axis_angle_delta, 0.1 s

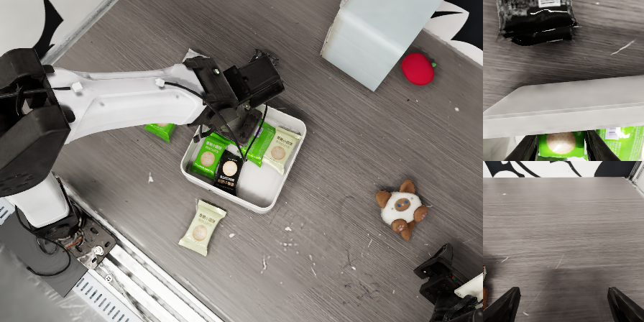R 378 -308 52, 87 -5 -49, -5 -100 2, 85. L 341 175 25, 21 2 -98, 14 -99 1, 43. Camera 145 5 763, 19 15 -97, 62 -79 0

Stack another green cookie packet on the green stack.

right position: 0.0 0.0 0.0
left position: -0.2 0.3 -0.7; rotation: 0.41 0.62 0.67 1.5; gripper: 3.8
